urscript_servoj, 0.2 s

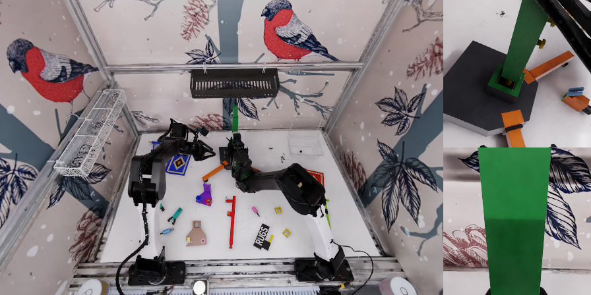R joints 42 128 75 56 40 -4, 506 -2 189, 100 3 4, 2 -100 2, 24. L joints -6 125 95 -30 58 38, 479 108 132, 18 -87 -47, -91 -33 26, 36. Camera -126 65 876, 65 -1 -76, -2 -100 -1
servoj([0.7310, 2.2353, 1.3151, 0.9705, 0.7057, -0.0699]) # right
rq_move(187) # right
servoj([-0.1041, 2.1818, 1.6626, -0.5201, 1.0177, 0.6634]) # left
rq_move(154) # left

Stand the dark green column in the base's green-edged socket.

servoj([0.7459, 2.2529, 1.3215, 1.0075, 0.7221, -0.0719]) # right
rq_move(255) # right
rq_move(153) # left
